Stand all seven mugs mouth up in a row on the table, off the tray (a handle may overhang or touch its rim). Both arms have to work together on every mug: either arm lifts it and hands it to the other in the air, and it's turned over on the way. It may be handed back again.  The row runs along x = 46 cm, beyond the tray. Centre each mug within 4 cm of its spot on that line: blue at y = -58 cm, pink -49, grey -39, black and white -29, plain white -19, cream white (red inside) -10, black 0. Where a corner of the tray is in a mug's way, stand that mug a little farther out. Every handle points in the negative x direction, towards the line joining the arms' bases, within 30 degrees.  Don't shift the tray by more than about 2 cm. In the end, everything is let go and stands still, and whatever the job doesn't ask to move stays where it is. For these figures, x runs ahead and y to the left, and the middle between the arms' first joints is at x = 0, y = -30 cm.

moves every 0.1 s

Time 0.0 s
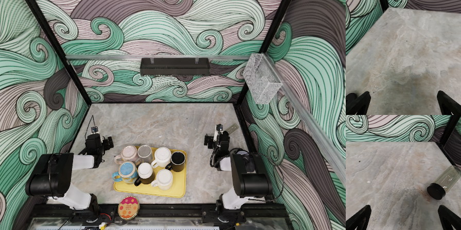C551 R563705379508543590600496493094 L391713375471555579595505531093

L504506495495504501460
L508511491490508501460
L515512483483516503465
L520507478479523504485
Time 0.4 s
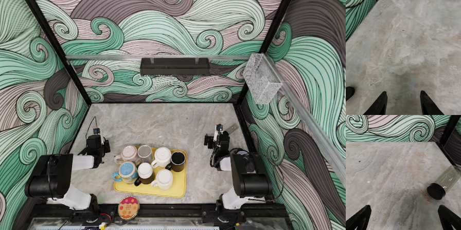C551 R563705379508543590600496493094 L394716371477563574597509523044

L524491475478530505492
L525482473478534505500
L527477466477538505500
L530478459476540504500
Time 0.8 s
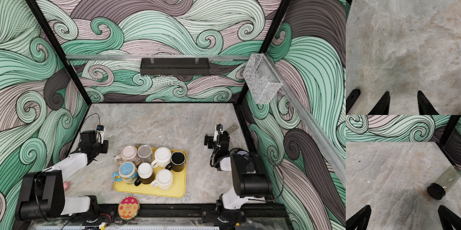C551 R563705379508543590600496493094 L400707366494573568598516492040

L531480452475542504500
L531479448475543504500
L530477444476544503500
L529475442476544502500
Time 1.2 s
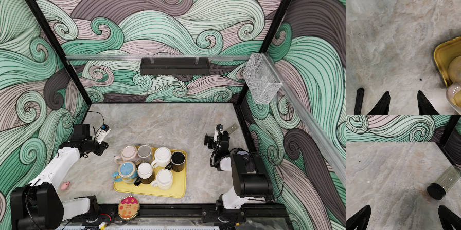C551 R562705379508543590600496493094 L406697356512585551586516452040

L528474440477544502500
L528472438477544501500
L526476445480541501500
L524479453482537500500
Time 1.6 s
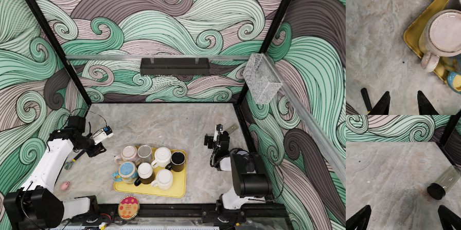C551 R562705379508543590600496493094 L411686344523592530561511422040

L524492469487529499500
L523502483492521498500
L521516485492514497500
L518523483491509497500
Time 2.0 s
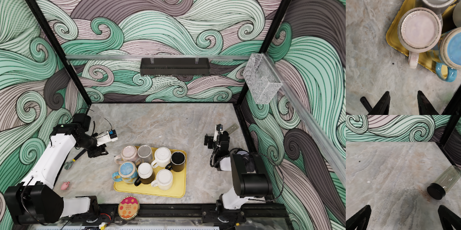C551 R562705379508543590600496493094 L416686340526595519544506410040

L513520484492505497500
L509513488494503497500
L506505494497502497500
L506504494497502497500
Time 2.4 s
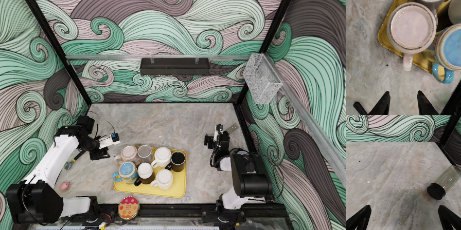C551 R562705379508543590600496493094 L418689339527595516542503409040

L506504493496502497500
L506504492496502497500
L505504492496502497500
L504502493497501498500
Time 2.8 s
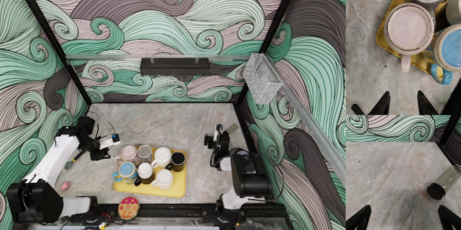C551 R562705379508543590600496493094 L418690338528595514541501409040

L503501495
L502500497
L501500498
hold
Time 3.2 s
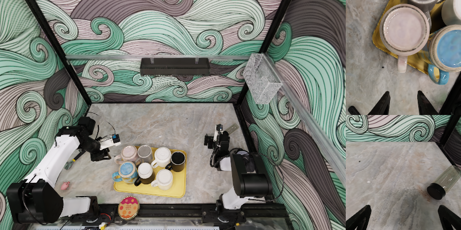C551 R562705379508543590600496493094 L419690337529595512540500409040

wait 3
L501502505502501500500
L502504509504503500500
L507514516505504500500
L511522522506505500500
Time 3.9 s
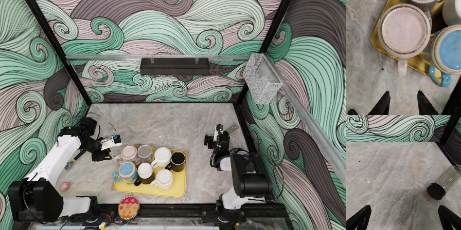C551 R562705379508543590600496493094 L420693338530595512538500408040

L513530519504505500500
L513532515503503500500
L510527509502501500500
L508522505501500500500
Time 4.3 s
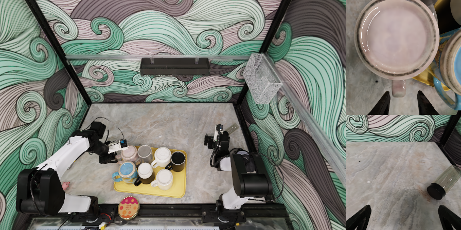C551 R562705379508543590600496493094 L425704338530595508533497406040

L503511506
L501504508
L500500508503498500500
L500500507
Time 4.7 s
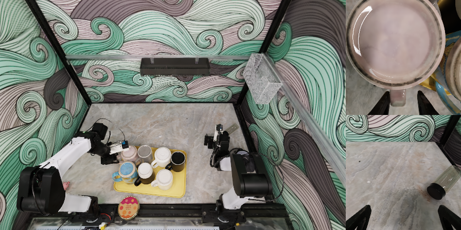C551 R562705379508543590600496493094 L425706339530595508533498406040

L499500506
L499500505
L499500504
L499500503
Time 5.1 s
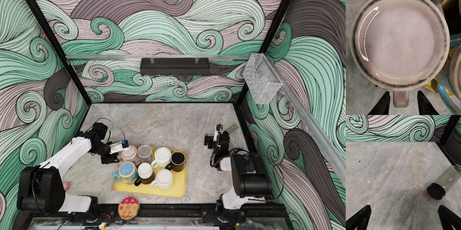C551 R562705379508543590600496493094 L425706340530595510534499406040

hold
hold
hold
hold
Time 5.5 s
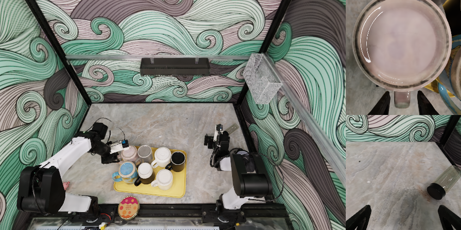C551 R562705379508543590600496493094 L425706340531595510534499406040

R497500500500499502460 L499500500500500500460
R495500500500498504460 L499500500500500500460
R489498500500496508472 L500500499500501500482
R485496499501494511493 L500500499500501500482
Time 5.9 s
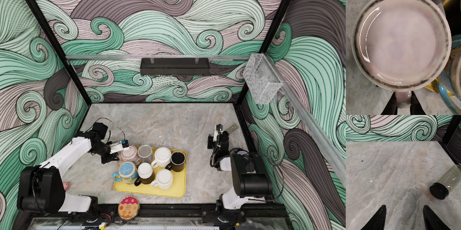C551 R561706379505543590600499495050 L425706340531595510534499406018

R478491499501492516500 L500500500500501500482
R473486499502490520500
R467479498503488525500 L499497496498501500490
R463476498504487528500 L498494492497502501490
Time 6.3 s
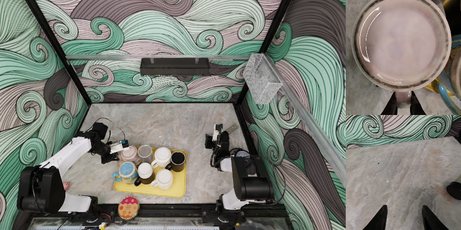C551 R554704378489542590598517503048 L425706340530595510534499406018

R461472497503486529500 L495485494496502500490
R459470496503485530500 L492477497497502500490
R458466496502484530500 L490468500
R457464496502483530500 L491461504500502499490
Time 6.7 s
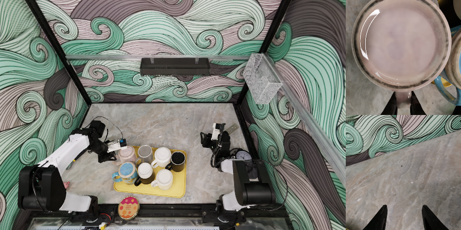C551 R545698377468536588589544514048 L422701339529596505534495406018

R457460496502482530500 L493455511502496495490
R457455496503482530500 L494452517503490492490
R458451496504482529500 L496450524504476484490
R458448495504482529500 L501447529505466476490
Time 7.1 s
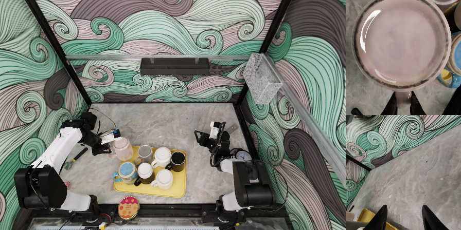C551 R534692375447527581570567524048 L417690344530595511547495412018

R460446494503482528500 L517448528504461466490
R461445493502481528500 L532448526503462460490
R463446491502481527500 L550447522502468455490
R464446490501481526500 L562444519502473452490
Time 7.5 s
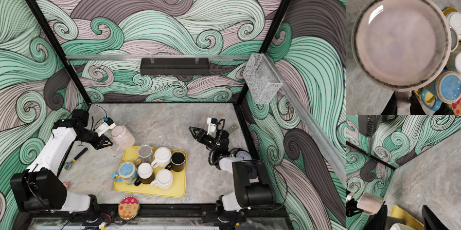C551 R524681373430512571545583531048 L423682350548584524574475437018

R465449489499481525500 L570446514500480451490
R466451489498481525500 L573446511499485450490
R467453488497480524500 L570444510499488452490
R468454487496480523500 L566440510500491453490
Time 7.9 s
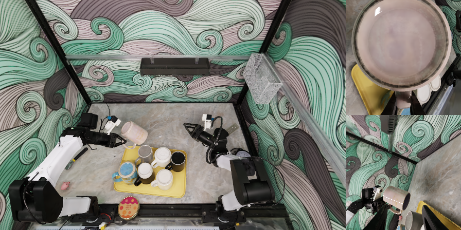C551 R515671370419498559522592532048 L440678350568568527572446457018

R470452487497481522500 L560435511502493455490
R471452486497481521500 L554431511503495456490
R474456487497483518500 L548428509505496458490
R476461488497484516500 L543425507506496460490
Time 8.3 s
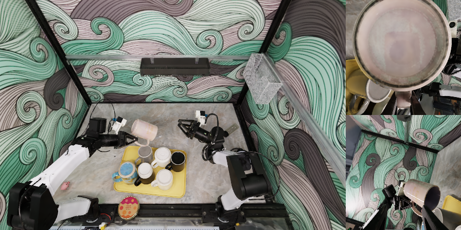C551 R505659367411483543495596527048 L457674351584545531552417480018

R480467490498487513500 L538428502508498464490
R483473493499489511500 L533431499510500468490
R487480495500492508500 L526439496513502475490
R490483496501494506500 L521445495515503480490
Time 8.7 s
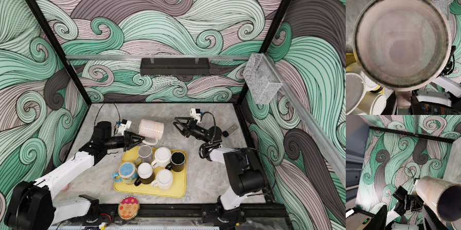C551 R501654365409476535483596522048 L466671350590530531533406493018

R493487497502497504500 L513447497518503485490
R495489498503498502500 L508448500521502488490
R497491500503499502500 L504449502522502490490
R497492500503499501500 L504451502523502491490
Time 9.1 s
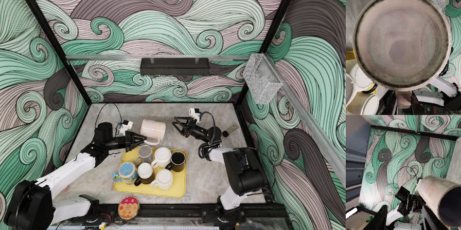C551 R500653364409474533481596521048 L468669349592526531528404496018

R497492500503499501500 L503452501523502492490
R497492501503500501500 L503454500523502493490
R497494501 L503456500522502493490
R498497500 L503462501519502494490
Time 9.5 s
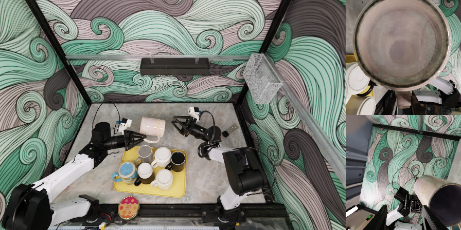C551 R499651364409473532480595523048 L468664349592521532525404488018

L503471503516502495490
L503479504512501497490
L502483504510501498490
L501487504507500499490
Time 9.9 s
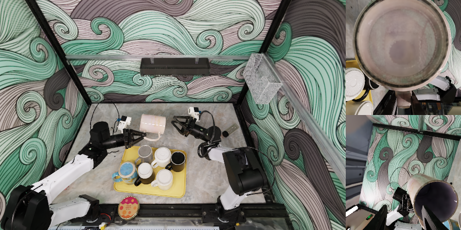C551 R499651364409473532480595524048 L469659349594515532523405480018

L501490504505500499490
L500495503
L500499502
L500503502
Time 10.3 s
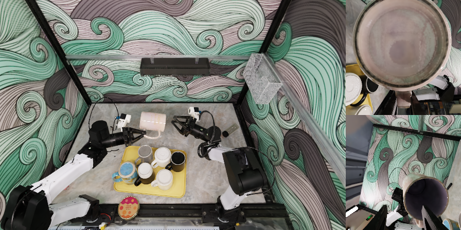C551 R499651364409473532480595524048 L469657349594513532521406475018

L500503501
L500503501
L500503501
L500503501
L499503501
L499503501
L499502501
L499502501
L499502501
R497502503499502500500
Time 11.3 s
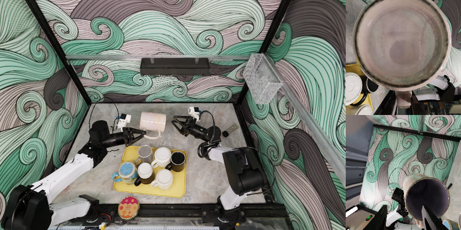C551 R499651364410473533480595524048 L469657349594513532522405476018

R494503507499504499500
R480502506499503499500
R468501505498503499500
R464497501499500499500
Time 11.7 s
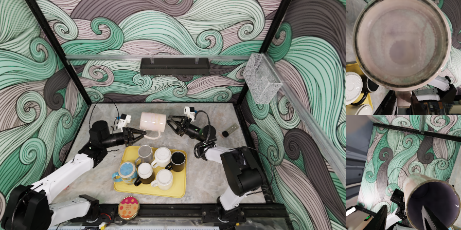C551 R492650364409472532480595525048 L469657349594514532522405477018

R467496500499499499500
R483499504
R493502505
R500505506498502499500
